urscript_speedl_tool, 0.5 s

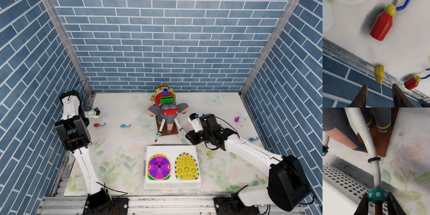R 165 763 437, -45 77 44, 85 23 47, 26. L -465 822 526, -14 98 -11, 65 0 -76, 38. Camera 882, 1 77 64, 100 -1 0

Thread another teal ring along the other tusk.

speedl(in_tool([0.017, 0.002, 0.015, 0.05, 0.20, -0.02]), a=5) # right
rq_move(197) # right
speedl(in_tool([0.000, 0.000, 0.000, 0.00, 0.00, 0.00]), a=5) # left
rq_move(153) # left
